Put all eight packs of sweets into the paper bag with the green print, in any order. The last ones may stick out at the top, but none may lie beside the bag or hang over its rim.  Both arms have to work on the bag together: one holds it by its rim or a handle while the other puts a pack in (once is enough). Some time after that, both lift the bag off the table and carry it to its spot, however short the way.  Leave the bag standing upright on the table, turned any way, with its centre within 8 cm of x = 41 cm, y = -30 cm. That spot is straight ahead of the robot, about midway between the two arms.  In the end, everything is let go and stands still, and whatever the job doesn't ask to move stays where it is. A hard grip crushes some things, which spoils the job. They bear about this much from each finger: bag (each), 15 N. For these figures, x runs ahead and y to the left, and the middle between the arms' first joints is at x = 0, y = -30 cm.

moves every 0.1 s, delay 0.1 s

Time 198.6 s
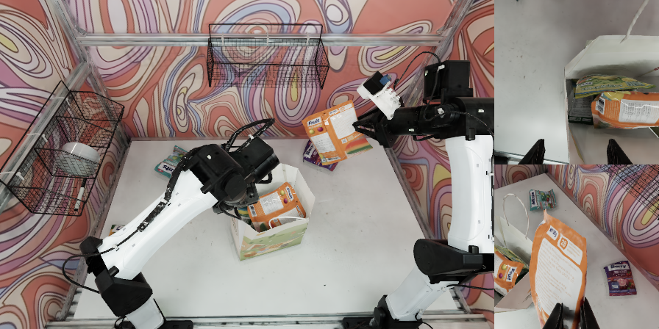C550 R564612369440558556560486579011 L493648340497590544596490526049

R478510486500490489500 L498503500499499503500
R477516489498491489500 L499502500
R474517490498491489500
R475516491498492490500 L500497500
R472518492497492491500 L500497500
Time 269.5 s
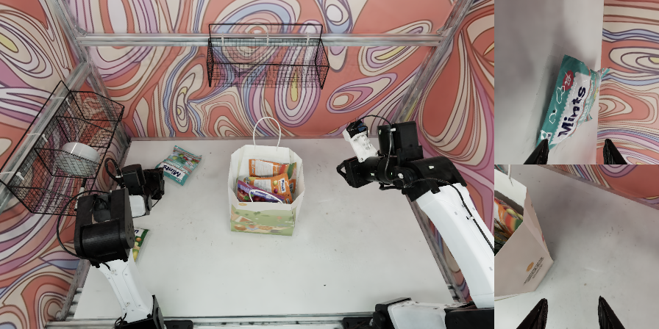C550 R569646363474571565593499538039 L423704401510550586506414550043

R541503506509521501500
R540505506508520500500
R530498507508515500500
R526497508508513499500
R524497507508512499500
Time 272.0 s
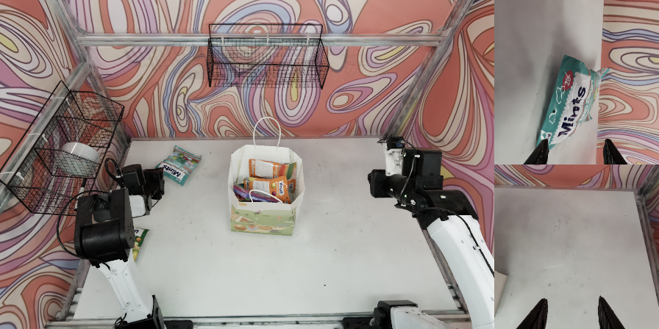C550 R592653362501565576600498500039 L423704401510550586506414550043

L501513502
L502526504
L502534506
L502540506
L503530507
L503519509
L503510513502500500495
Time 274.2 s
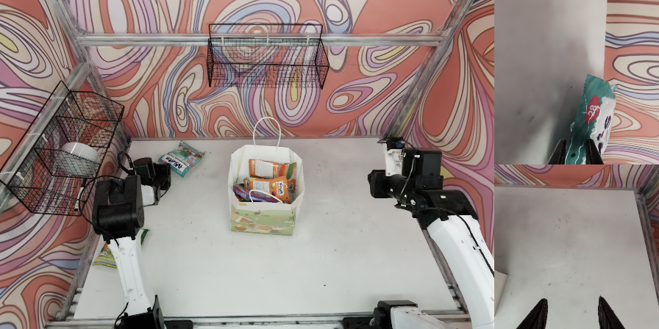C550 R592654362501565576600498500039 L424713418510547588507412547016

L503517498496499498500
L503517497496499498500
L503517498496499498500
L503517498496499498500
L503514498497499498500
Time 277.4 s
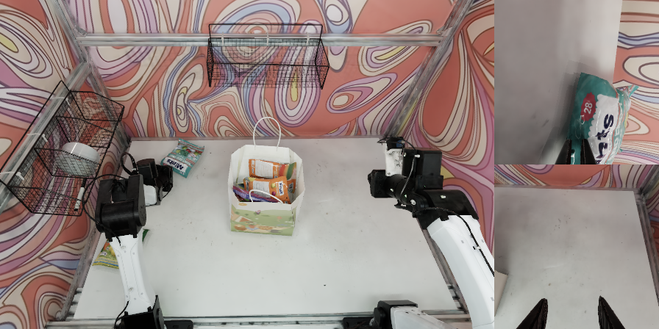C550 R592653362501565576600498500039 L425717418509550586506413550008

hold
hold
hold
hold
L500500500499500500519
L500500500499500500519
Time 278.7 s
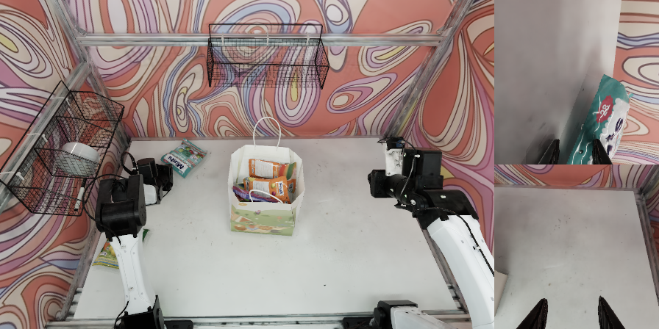C550 R592653362501565576600498500039 L425717418509550586506413549026

L499491473
L498479476498499499505
L497467482499499499505
L497464482500498500512
L497466481502497500509
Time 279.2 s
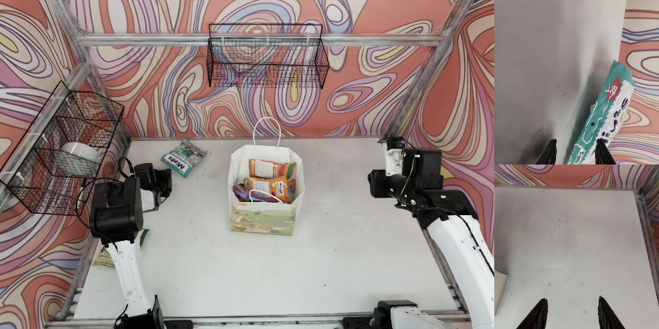C550 R592653362501565576600498500039 L426714411510552585505415552032

L497475480502497500505
L496483482501496500500
L495484485501496500500
L494482488502496500500
L494480490503496500500
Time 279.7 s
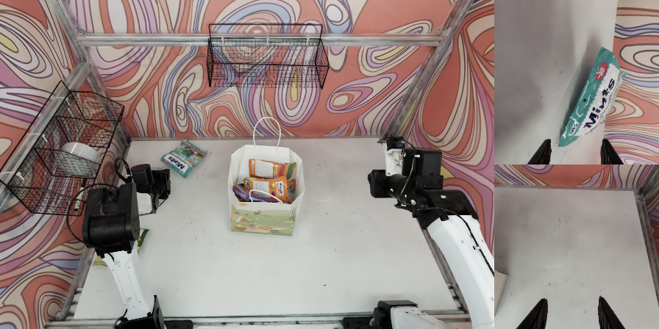C550 R592653362501565576600498500039 L427710404510553584505415552039

L493480490503496500500
L493481490503495500500
L493483491503495500500
L493484494503496500500
L494485496503496500500
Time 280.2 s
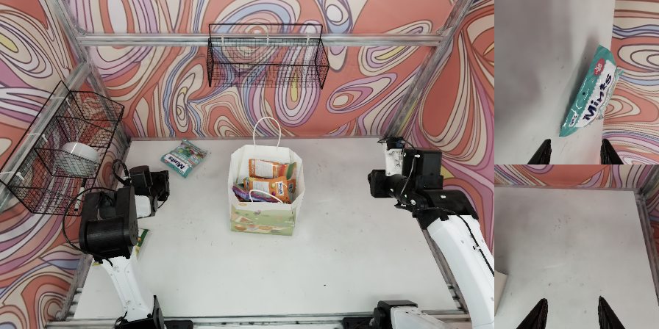C550 R592653362501565576600498500039 L427708401509553585505415552039

L494485498503497500500
L494485498503497500500
L494485498503497500500
L494485498503497500500
L495486498503497500500
L497492499
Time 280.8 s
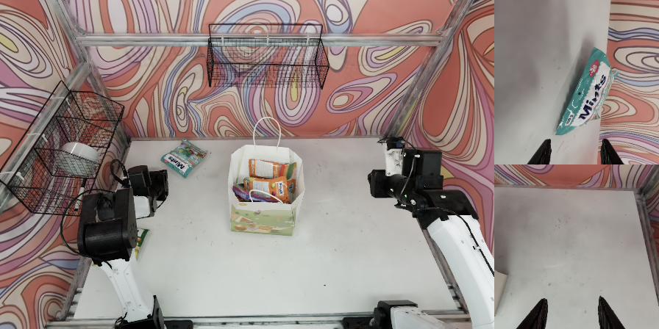C550 R592653362501565576600498500039 L426705401507551586504414551039

L499499499
hold
hold
L500513503
L501526505
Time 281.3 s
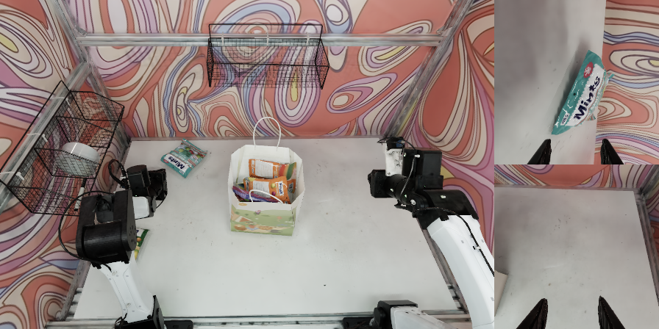C550 R592653362501565576600498500039 L425704400506550586503414550039

L501534507
L501540507
L502531508
L502519511
L502510515
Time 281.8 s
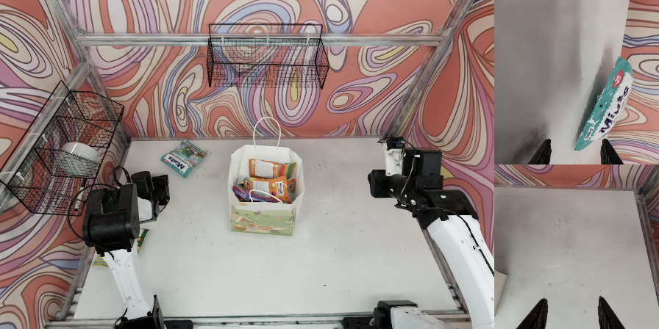C550 R592653362501565576600498500039 L425715401505552585502415552039

L501506519
L502507520501501501495
L503508519501501500495
L505509518500501500494
L506511518499501500494
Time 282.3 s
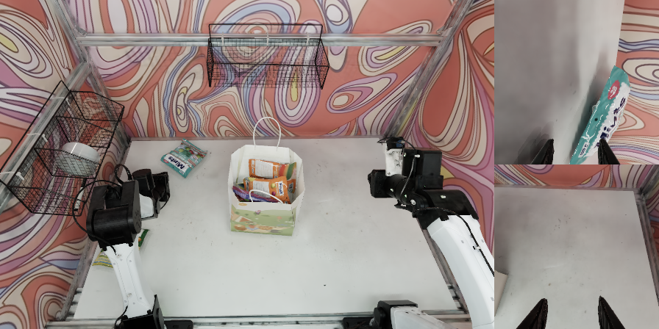C550 R592653362501565576600498500039 L423715407504549587502413549034

L506511518499501500494
L506512518498501500494
L506513516497501500494
L505513514497501499494
L506513511497501499494
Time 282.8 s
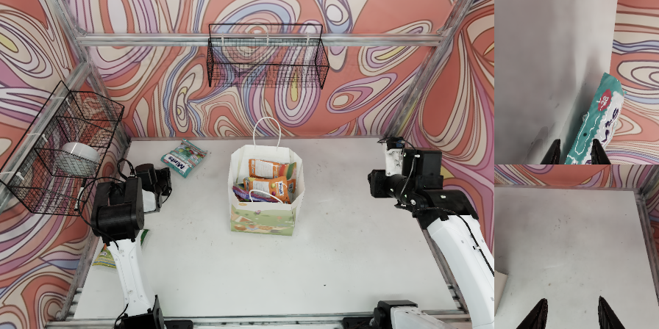C550 R592653362501565576600498500039 L424715413504548588503412548023

L506512510496501499494
L506511510496502500495
L506509510497502500500
L506510508497502500500
L506513505497502500500
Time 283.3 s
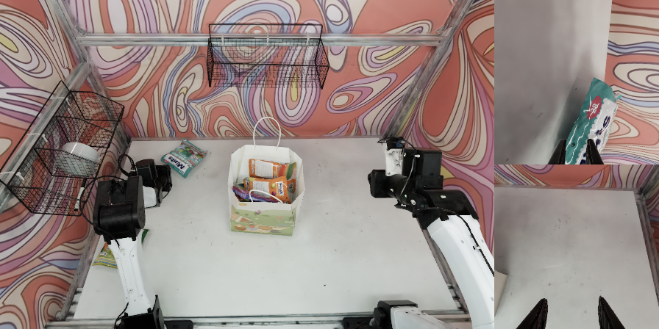C550 R592653362501565576600498500039 L424713417504548588502412548016

L506515503496501500500
L506515503496501500500
L506514503497502500500
L506513504497502500500
L505511502
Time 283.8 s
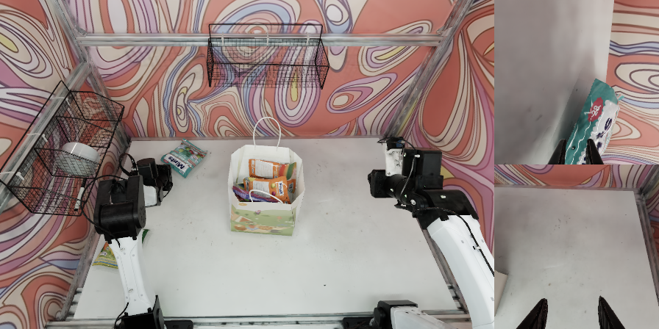C550 R592653362501565576600498500039 L424715417504549587502413549016

L504507500
L502502500
hold
hold
L501499501501500500494
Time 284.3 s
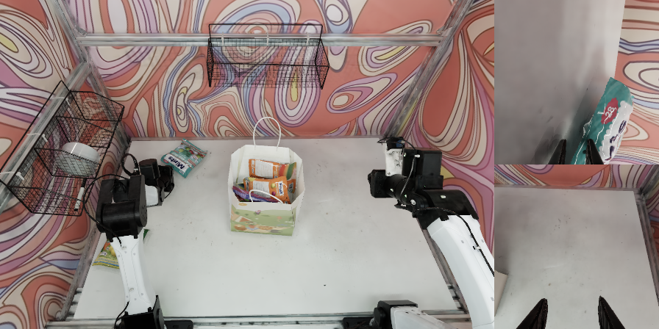C550 R592653362501565576600498500039 L425717417505551586503414551016

L501500500501500500494
hold
hold
hold
hold
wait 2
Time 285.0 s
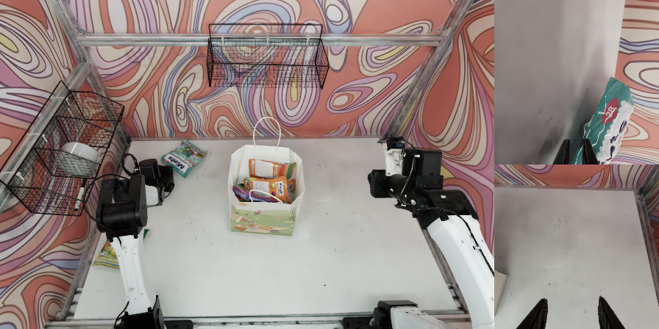C550 R592653362501565576600498500039 L425717418505551586503414551010

hold
hold
hold
L500502499
L500502498
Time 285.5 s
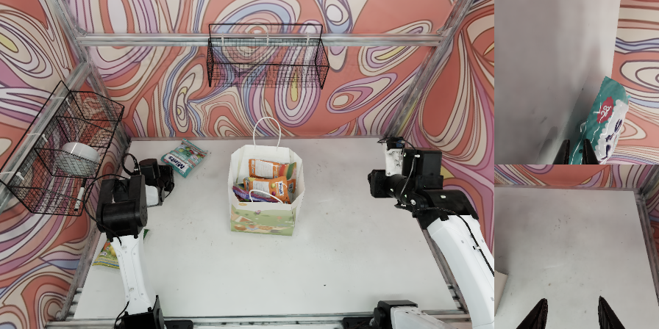C550 R592653362501565576600498500039 L425716418505550587503413549010

L500502498
L500502499
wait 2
L499501501499500500505
L499501502499500500505
L499501502499500500496
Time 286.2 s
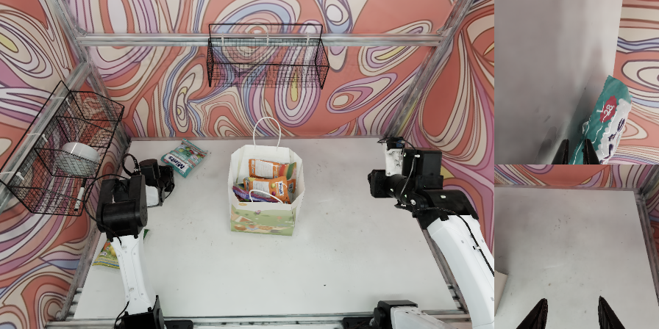C550 R592653362501565576600498500039 L425717418505550586503413550013

L500500502499500500494
L500498502
L499498503
L499497503
L500497502
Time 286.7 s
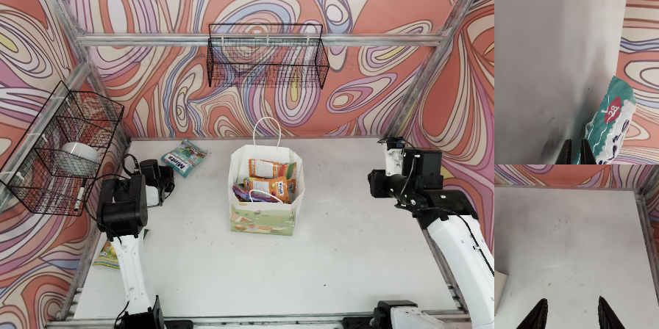C550 R592653362501565576600498500039 L425717418505551586503414551008

hold
hold
hold
hold
hold
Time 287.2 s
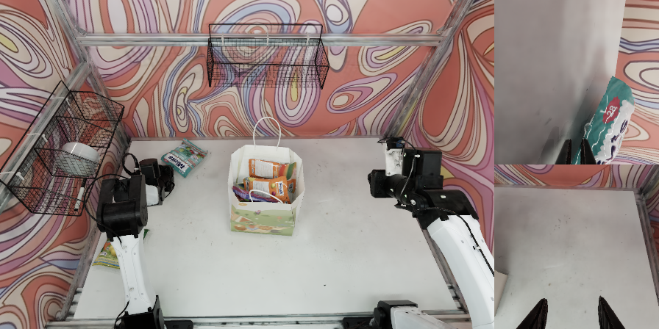C550 R592653362501565576600498500039 L425717418505551586503414551008

L500499500501500500518
L500499500501500500518
L500499500501500500510
hold
hold
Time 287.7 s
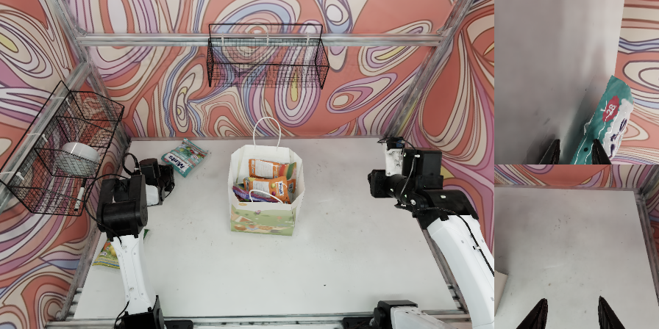C550 R592653362501565576600498500039 L425717418505551586503414551025

hold
L499499492
L499499483
L499495477
L498491474
L498479479498500500505
L497467484499500500505
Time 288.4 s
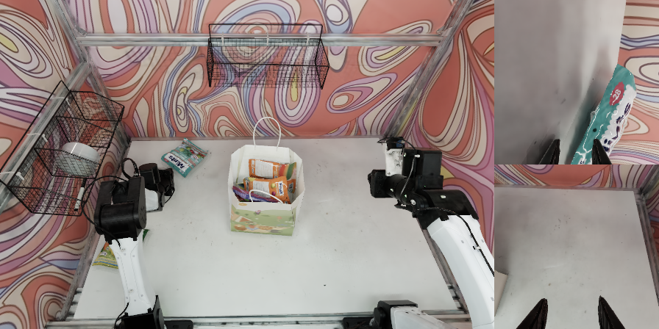C550 R592653362501565576600498500039 L426717412505551586503414551026

L495465484501500500512
L494470482501500500510
L495482479500500500505
L497491480
L498492483
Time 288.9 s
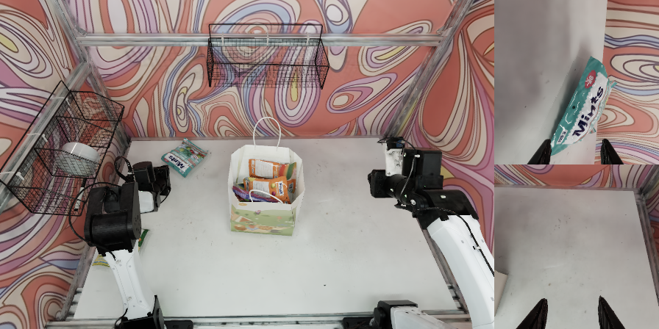C550 R592653362501565576600498500039 L425708407504550586502413550039

L498489486
L497486488
L497486489
L497486489
L498488490
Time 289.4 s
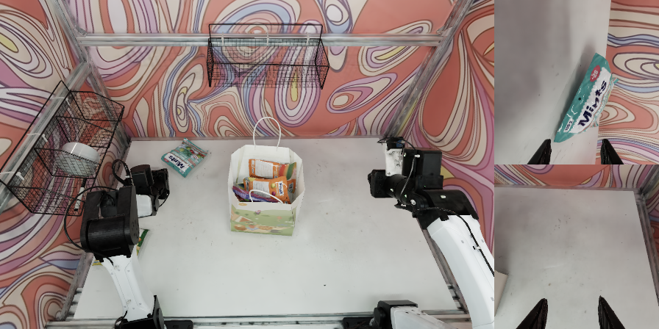C550 R592653362501565576600498500039 L425707403504551586502414551039

L498491492
L498492494
L498493495
L498493495
L498493495
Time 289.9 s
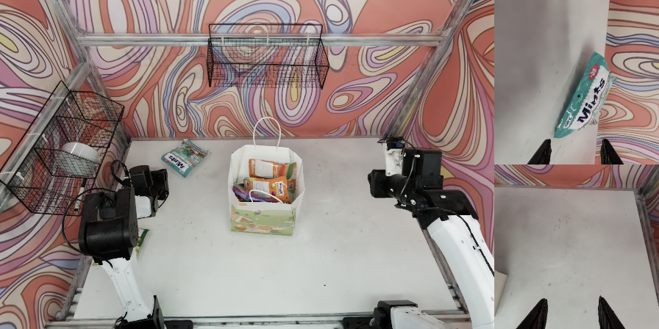C550 R592653362501565576600498500039 L425706402504551586502414551039

L498493497
L499495499
hold
hold
hold
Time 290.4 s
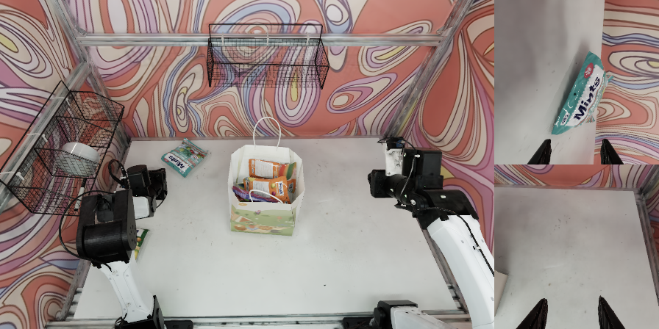C550 R592653362501565576600498500039 L425704401505550586503413550039

hold
hold
L503500510497502507500
L506500519494504514500
L507498529493506519500
L509501533491506522500
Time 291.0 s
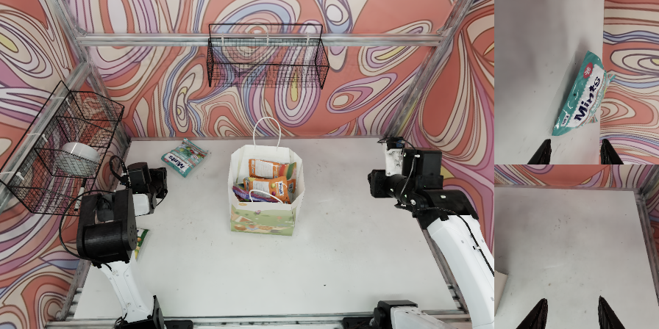C550 R592653362501565576600498500039 L425702403505552585510415551039

L508514529488506524500
L506523524484505524500
L505524522484504525500
L504521522484504525500
L505518522485504526500
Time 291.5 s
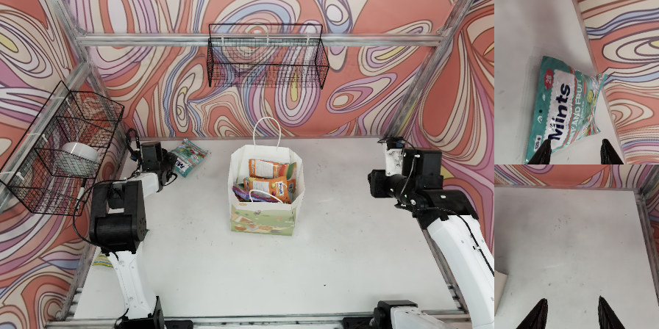C550 R592653362501565576600498500039 L430699417498559581537425555039

L504519521485504526500
L504520518484504526500
L503522516484504526500
L503523514484505526500
L503523513484505527500
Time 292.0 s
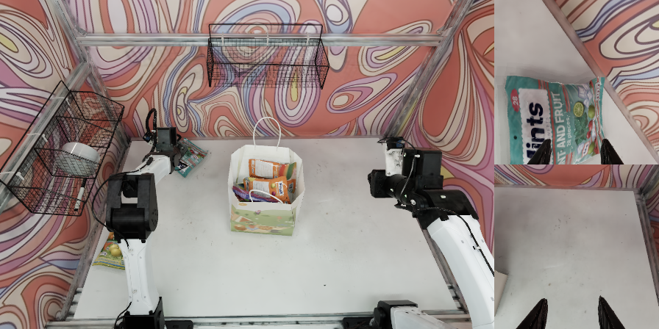C550 R592653362501565576600498500039 L433699427487565575560445558039

L504523510483505527500
L504522508484504526500
L501521502487503520500
L500521500487502519500
L498521500488502518500
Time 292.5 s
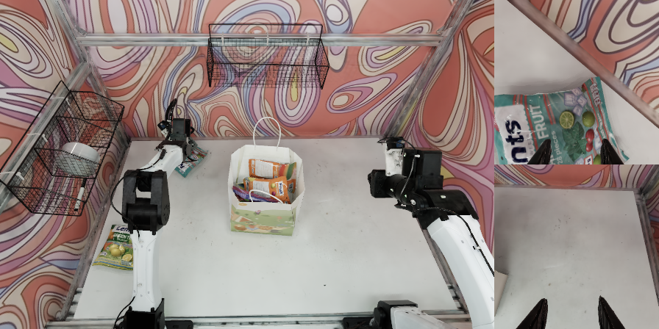C550 R592653362501565576600498500039 L437701433477569568577470557039

L500519503489502518500
L503519502489503518500
L504519502489503519500
L504519502489503519500
L500518500491501515500
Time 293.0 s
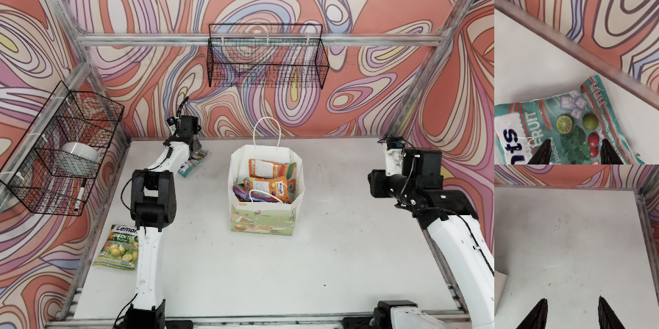C550 R592653362501565576600498500039 L438702435468570564584489553039

L498518497492499511500
L496516495494498508500
L496514497496497506500
L497514498497498505500
L498514498497498504500
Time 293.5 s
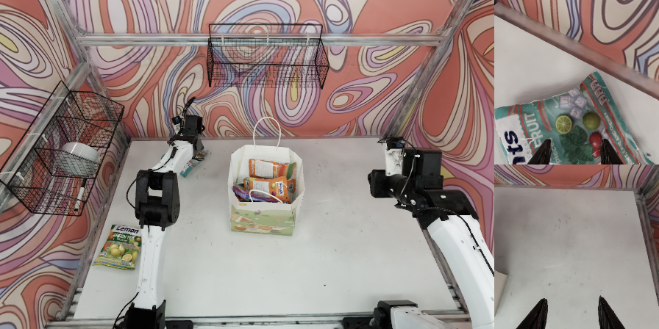C550 R592653362501565576600498500039 L439703435464570561586499552039

L499513498497498503500
L500509499498499502500
L500503500
L500498501
L500497501
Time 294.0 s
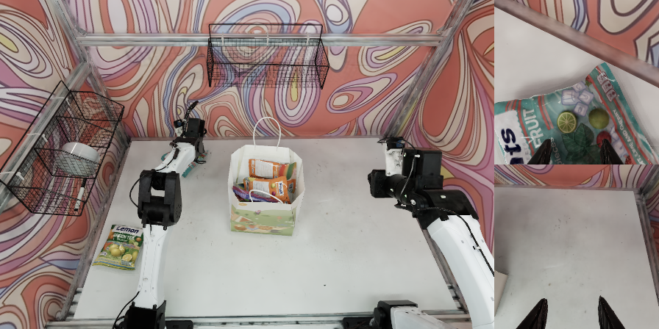C550 R592653362501565576600498500039 L438707434461571559585503553039

L500497501
L500498501
L500498501
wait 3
L500502500
L500505500
L500506500
L500509500
L500512500
L500513499
L500516498
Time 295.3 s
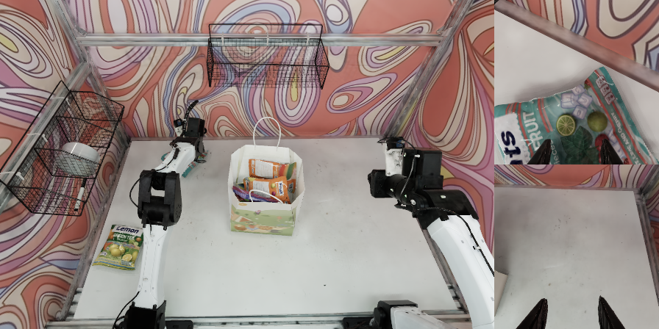C550 R592653362501565576600498500039 L438707435461570560585503553039

L500518498
L500518498
L500518499
L500520499
L500520498
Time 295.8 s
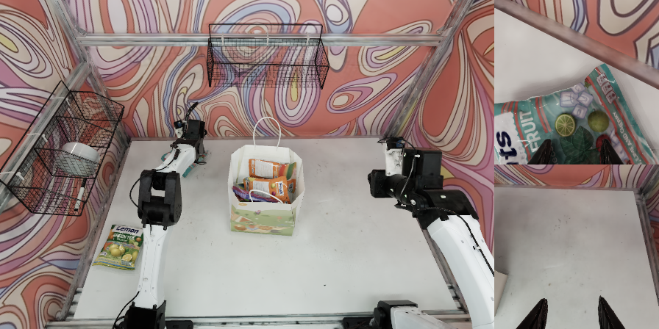C550 R592653362501565576600498500039 L438708435461570560585502553039

L500522497
L500523497
L500521498
L500522498
L500524497
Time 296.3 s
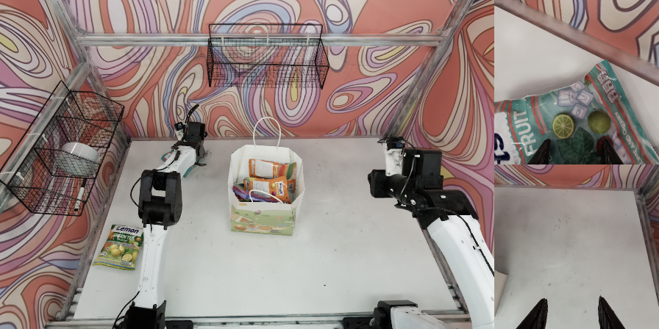C550 R592653362501565576600498500039 L438711435461569560585502553039

L500524496
L500523495
L500523495497500500500
L500523495496500500500
L500523494496500500500
